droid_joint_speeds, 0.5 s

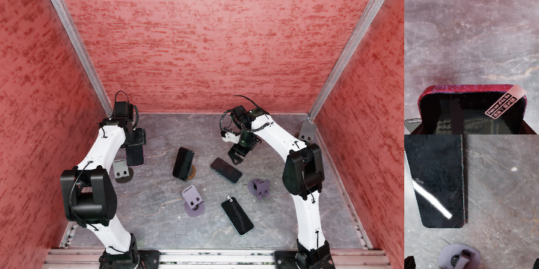R joints 25 126 114 -76 -1 -25, 392 -118 112, 2 1 -100, 77 -64 1, 95. L joints 3 99 84 -48 -5 -6, 417 343 172, 44 12 -89, 19 -98 -4, 72. Camera -120 54 881, 63 0 -78, 0 -100 0

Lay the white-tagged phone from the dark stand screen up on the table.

[0.00, 0.00, 0.00, 0.00, 0.00, 0.00, 0.00, -0.11, 0.51, 0.47, -0.36, 0.11, 0.00, 0.52]
